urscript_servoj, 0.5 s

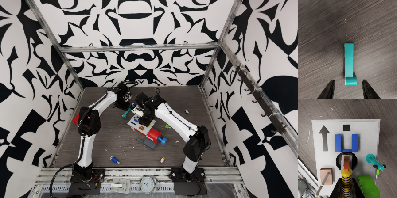R joints 43 97 98 -76 -3 -13, 257 -50 207, 14 22 -97, 83 -55 0, 13. L joints -22 131 116 -63 1 6, 452 119 66, 15 -7 -99, -45 -89 -1, 42. Camera -133 -87 921, 62 1 -78, 0 -100 -2
servoj([0.7498, 1.7008, 1.7182, -1.3260, -0.0565, -0.2302]) # right
rq_move(218) # right
servoj([-0.3821, 2.2940, 2.0240, -1.1023, 0.0134, 0.0962]) # left
rq_move(136) # left

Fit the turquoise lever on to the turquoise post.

servoj([0.7491, 1.7086, 1.7029, -1.3197, -0.0615, -0.2296]) # right
rq_move(255) # right
rq_move(134) # left
